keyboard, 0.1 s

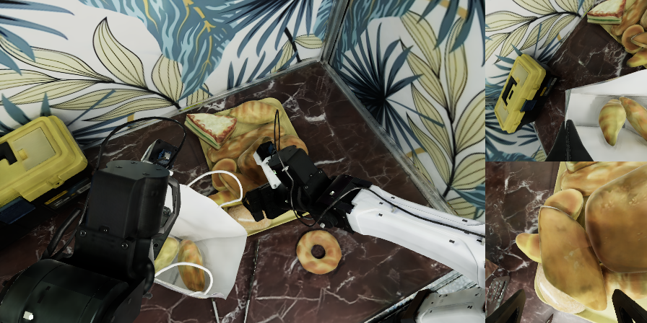R 37 669 256, -49 81 33, 81 28 51, 85. L -173 437 155, -31 71 63, 82 53 -19, 2. Camera 774, -1 89 46, 100 1 0

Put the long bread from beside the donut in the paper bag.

R> a4 f4 w4 q2 j2 L> x2
